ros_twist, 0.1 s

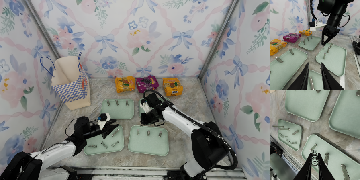R 288 -90 109, 14 46 -88, 33 -86 -40, 16. L 263 73 152, 44 -86 -24, -89 -46 1, 30. Camera -103 -56 878, 64 1 -76, -3 -100 -3

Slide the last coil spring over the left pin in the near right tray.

right_twist: {linear: {x: -0.003, y: 0.004, z: -0.026}, angular: {x: 0.00, y: 0.08, z: -0.15}}
right_gripper: {position: 0.000}
left_twist: {linear: {x: 0.000, y: 0.004, z: 0.002}, angular: {x: 0.00, y: 0.00, z: 0.00}}
left_gripper: {position: 0.031}
